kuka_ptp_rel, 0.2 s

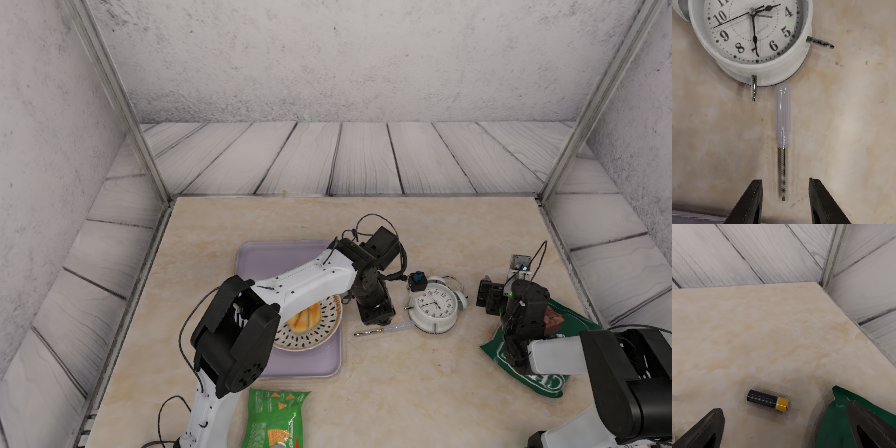R joints 2 89 22 44 16 1, 382 -339 87, 89 -25 -38, -23 -97 9, 88. L joints -45 117 94 -50 13 32, 303 -41 90, 6 -36 -93, -98 -19 1, 33. Camera -135 66 879, 66 -1 -75, -1 -100 0

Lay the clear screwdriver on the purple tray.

L: PTP_REL {A1 -0.76, A2 3.41, A3 -0.50, A4 3.97, A5 -0.19, A6 -0.65}
L: GRIP(31.9)
